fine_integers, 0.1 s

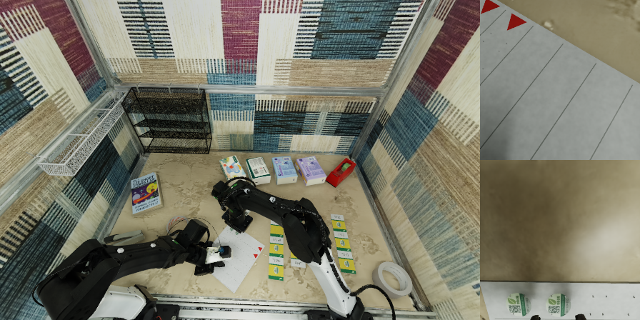R 290 28 32, -1 0 -100, -55 -83 1, 23. L 159 83 16, 0 -66 -75, -100 0 -1, 0. Camera -102 -1 834, 69 3 -72, 3 -100 -1
28997,2763,3162,30022,-9024,-123,2253,15900,8253,1581,18037,-18056,6839,0

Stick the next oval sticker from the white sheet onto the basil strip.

28755,3086,2127,30004,-9113,-117,2236,15606,8763,1024,18313,-18050,6451,0
